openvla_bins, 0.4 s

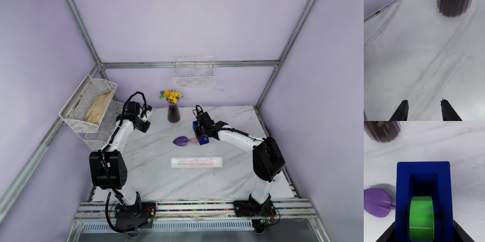R 118 62 937, -14 6 99, 96 -23 15, 58. L -225 28 910, 9 13 99, 89 43 -14, 40. Camera 888, -1 -65 -76

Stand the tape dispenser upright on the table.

93 139 122 129 114 110 125 115 115 129 132 121 102 108
